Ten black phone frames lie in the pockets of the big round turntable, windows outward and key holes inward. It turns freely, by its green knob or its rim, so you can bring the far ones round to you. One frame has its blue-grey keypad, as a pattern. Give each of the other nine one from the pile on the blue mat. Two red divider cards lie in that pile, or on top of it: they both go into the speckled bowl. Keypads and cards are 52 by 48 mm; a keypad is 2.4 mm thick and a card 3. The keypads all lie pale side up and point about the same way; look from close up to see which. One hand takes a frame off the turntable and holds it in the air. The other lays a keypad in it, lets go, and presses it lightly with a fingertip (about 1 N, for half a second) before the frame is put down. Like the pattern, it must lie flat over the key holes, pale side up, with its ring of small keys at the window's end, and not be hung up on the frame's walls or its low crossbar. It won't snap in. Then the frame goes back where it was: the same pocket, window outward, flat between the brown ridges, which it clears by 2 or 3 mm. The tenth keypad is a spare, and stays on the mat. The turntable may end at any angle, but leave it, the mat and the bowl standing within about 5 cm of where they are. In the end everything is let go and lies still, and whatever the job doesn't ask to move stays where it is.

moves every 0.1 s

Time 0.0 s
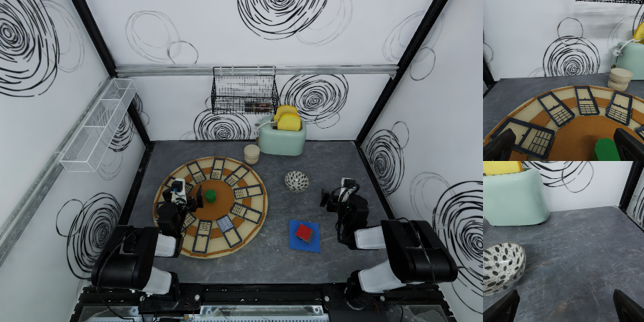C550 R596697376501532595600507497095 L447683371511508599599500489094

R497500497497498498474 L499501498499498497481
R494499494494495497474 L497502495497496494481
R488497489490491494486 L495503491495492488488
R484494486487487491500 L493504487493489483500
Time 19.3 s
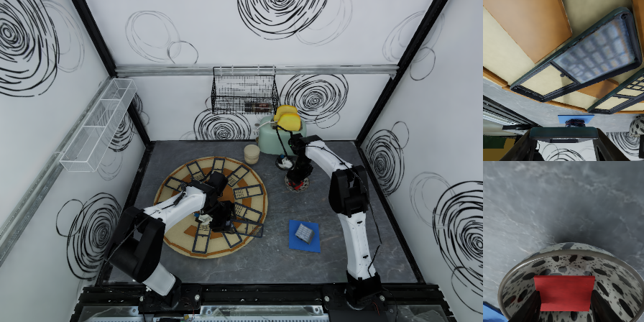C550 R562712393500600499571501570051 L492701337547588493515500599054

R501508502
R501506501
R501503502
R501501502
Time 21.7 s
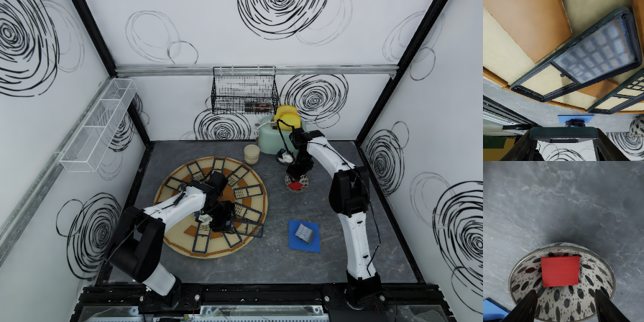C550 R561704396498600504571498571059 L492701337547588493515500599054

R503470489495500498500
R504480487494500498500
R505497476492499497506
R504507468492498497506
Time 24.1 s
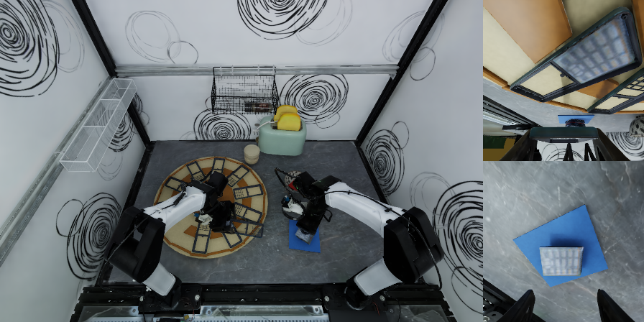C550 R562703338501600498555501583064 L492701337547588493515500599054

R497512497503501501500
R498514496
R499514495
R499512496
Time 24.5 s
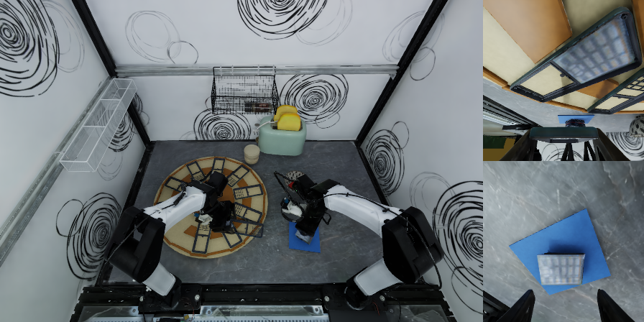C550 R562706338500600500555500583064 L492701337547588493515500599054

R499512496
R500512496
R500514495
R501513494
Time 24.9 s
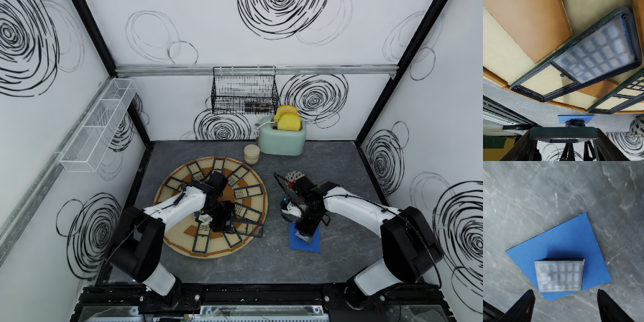C550 R561708339499600501555499583064 L492701337547588493515500599054

R501511494
R501508494
R501507493
R502506493
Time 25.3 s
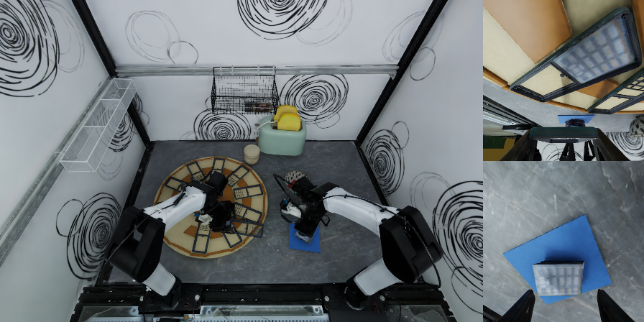C550 R561709339499600502555499583064 L492701337547588493515500599054

R502506492
R502505493
R501504496
R501502499
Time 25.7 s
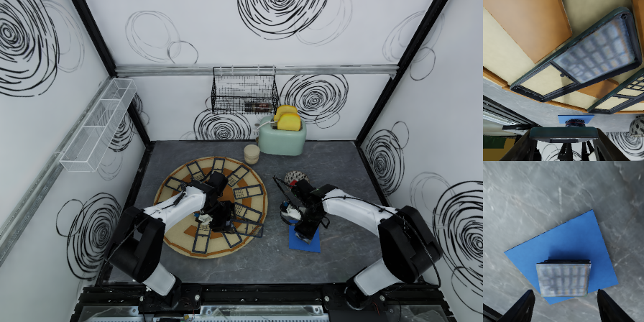C550 R561710337500600500556500583064 L492701337547588493515500599054

hold
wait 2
R500503500
R500506500
R500508499
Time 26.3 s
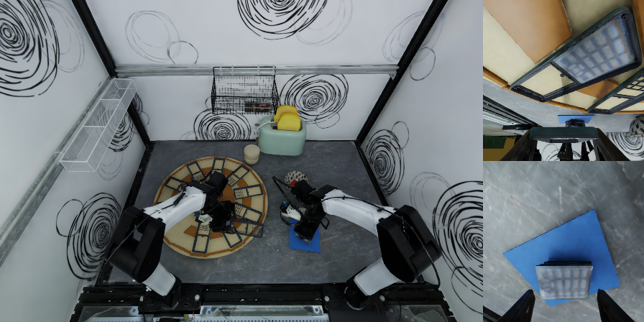C550 R562712337500600500556500583064 L492701337547588493515500599054

R500507500
R499506501
R499505502
R499504502
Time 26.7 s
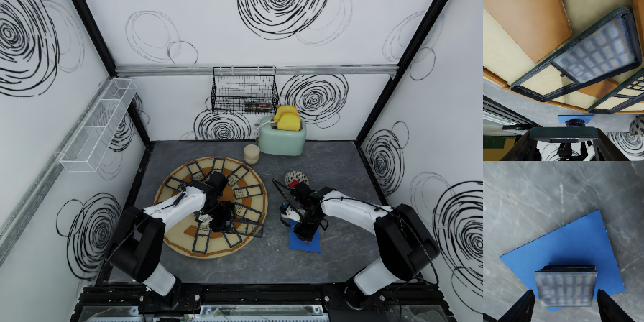C550 R562714336500600499556500583064 L492701337547588493515500599054

R500502502
hold
hold
R500500501500500500481
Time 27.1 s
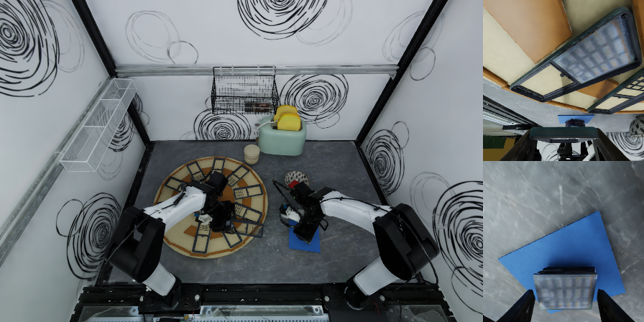C550 R561714337500600500556500583060 L492701337547588493515500599054

R500500501500500500481
R500500501500500500489
R500500501500500500495
R500500501500500500495
R500500501500500500495
R500499501500500500505
hold
R500497501
R500494500
R500488500
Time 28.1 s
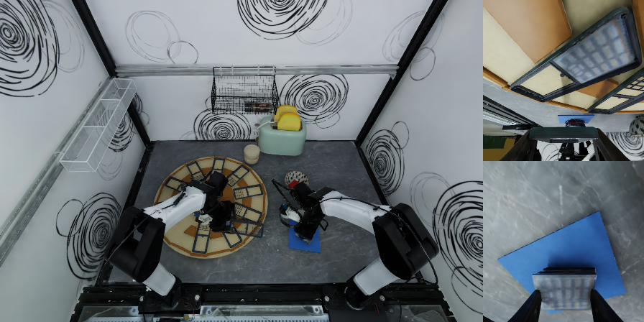C550 R561714337500600499556500583051 L492701337547588493515500599054

R500482500
R500477501
R499473501
R500477501
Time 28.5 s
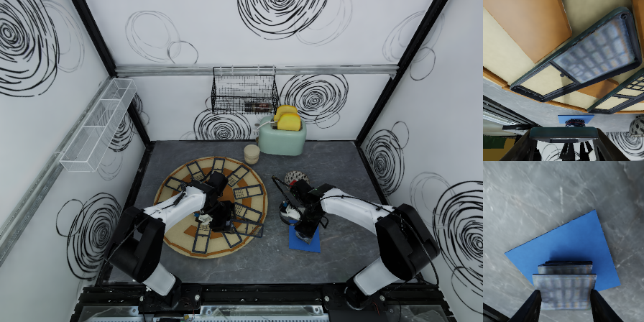C550 R561710337501600499556501583051 L492701337547588493515500599054

R500483500
R501489499
R501491499
R500491500
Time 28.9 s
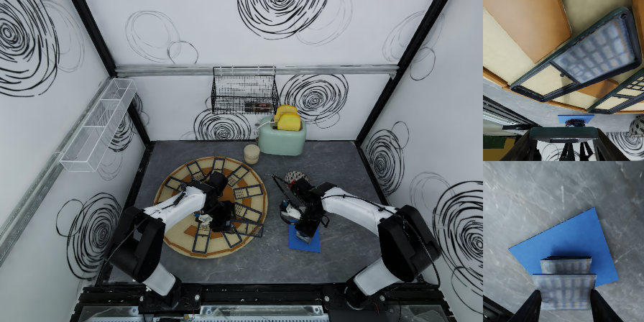C550 R561709336501600498556501583051 L492701337547588493515500599054

R499491501
R499492501
R499494502
R500497501
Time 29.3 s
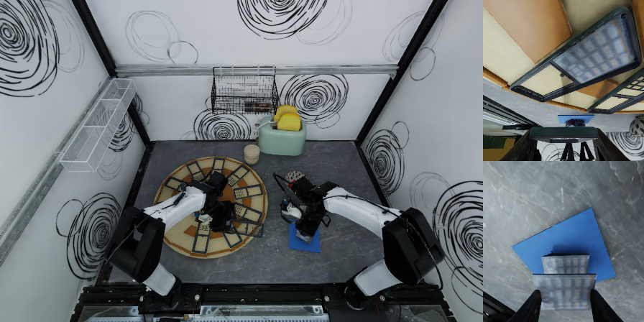C550 R561707337500600499556500583051 L492701337547588493515500599054

hold
hold
hold
R489496500
R479492500
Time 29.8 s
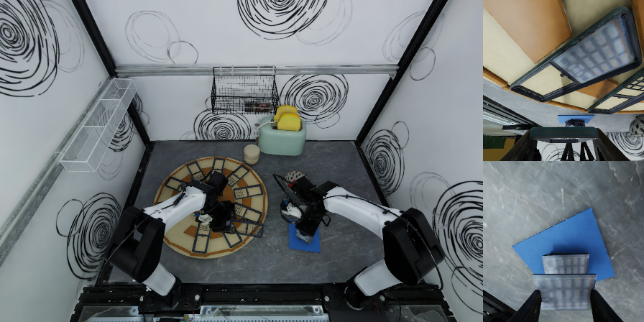C550 R560705337500600500555500583051 L492701337547588493515500599054

R468489499500504500500
R463491497499510500500
R470497494497518498500
R477500493496525498500
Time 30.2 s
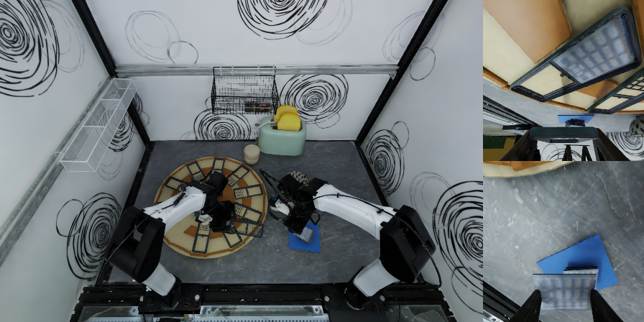C550 R548700337498600502560499580051 L492701337547588493515500599054

R483502493496529498500
R484502494497530498500
R482502495497531498500
R481502495497531498500
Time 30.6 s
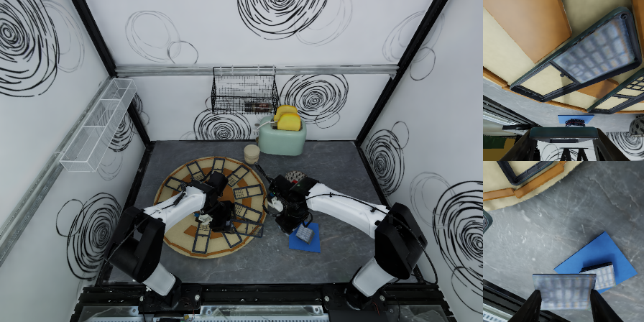C550 R542699336499600502578500562051 L492701337547588493515500599054

R481503496497531498500
R482503495497531498500
R482503495498531498500
R481503495498531499500
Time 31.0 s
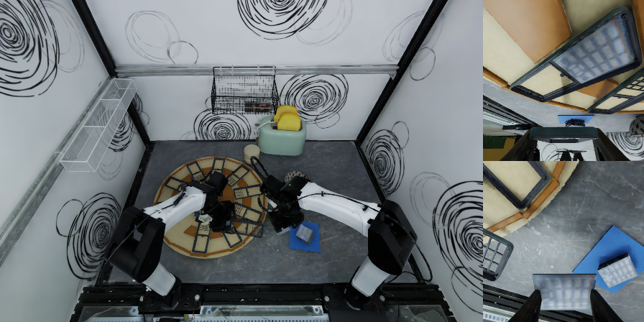C550 R536697335499600501592501539051 L492701337547588493515500599054

R481503495498531499500
R481503495497531499500
R480503495497531498500
R480504495497531498500
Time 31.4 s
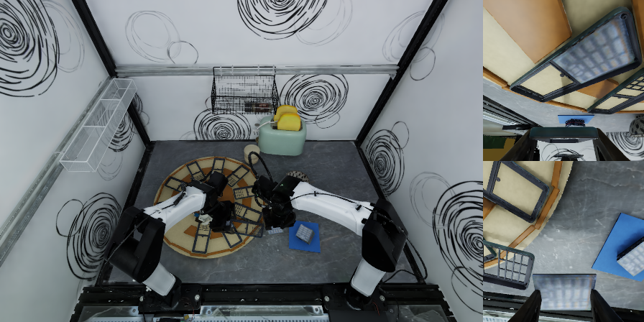C550 R530696334498600501599502513051 L492701337547588493515500599054

R478505496497530498500
R478506496497529498500
R476508498497521498500
R477510499497514498500
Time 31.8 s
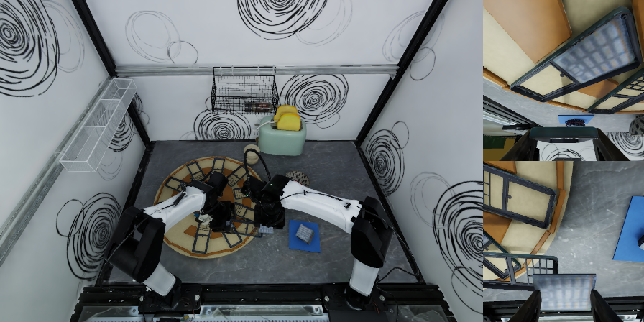C550 R522695334498600501599503490051 L492701337547588493515500599054

R479511499497508497500
R483512499498505497500
R487511498498504497500
R490511498498503497500
